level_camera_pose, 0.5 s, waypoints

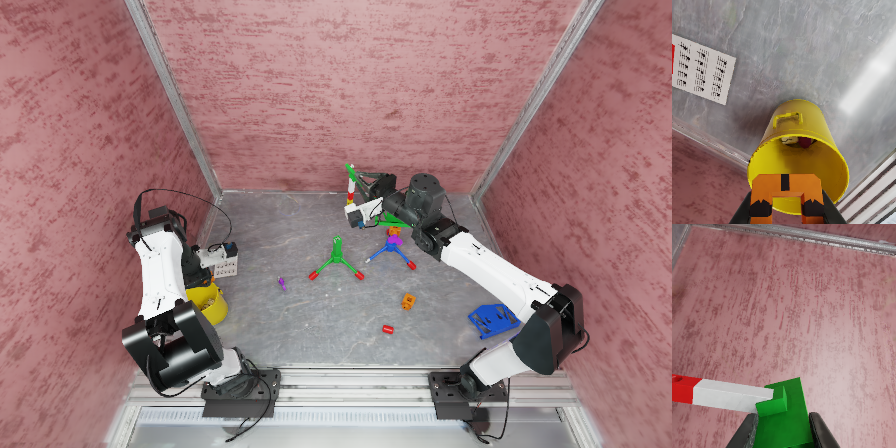R 74 466 526, -70 4 71, -13 -99 -8, 33. L -344 675 350, 2 99 11, 51 9 -86, 33. Camera 863, 2 78 63, 100 -3 0
R519617382430504571487401492033 L414669337502599511551509414033

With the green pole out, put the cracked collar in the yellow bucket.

R519617382430504571487401492020 L409675333501600501549500413018
